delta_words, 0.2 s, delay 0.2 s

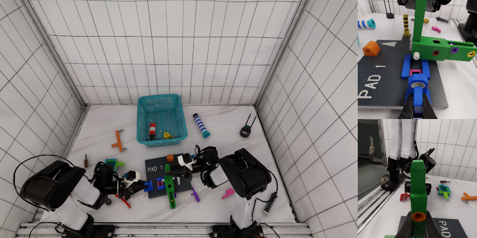R -40 733 334, -98 0 -20, -20 -8 98, 14. L -152 835 313, 93 31 18, 20 -4 -98, 10. Camera 886, 0 76 65, 100 0 0

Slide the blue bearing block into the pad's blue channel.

R right 0 tipaway 0 close 14 L right 11 up 5 away 5 tipaway 3 tipright 2 close 10
